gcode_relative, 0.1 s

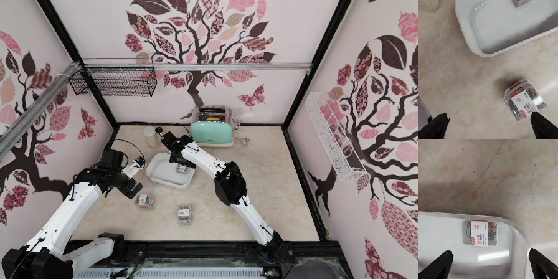R 394 60 101, 34 1 -94, -23 -97 -10, 87. L 250 277 166, 41 -5 -91, -59 -77 -22, 92. Camera -117 -63 890, 64 0 -77, 0 -100 0

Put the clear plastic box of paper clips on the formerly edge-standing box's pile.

T1 G91 G1 X7.1 Y10.6 Z-2.3 A1.8 B-1.4 C0.1 S86.2
T2 G91 G1 X0.0 Y0.0 Z0.0 A0.0 B0.0 C0.0 S93.2
